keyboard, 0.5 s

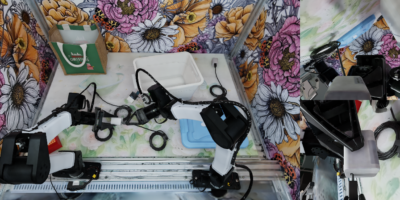R -79 726 361, -89 33 -30, 13 83 55, 8. L -144 730 370, 92 37 12, 13 -58 81, 34. Camera 844, 2 83 55, 100 -2 0

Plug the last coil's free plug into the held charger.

R> a1 r2 w1 i1 x8 L> f1 x34
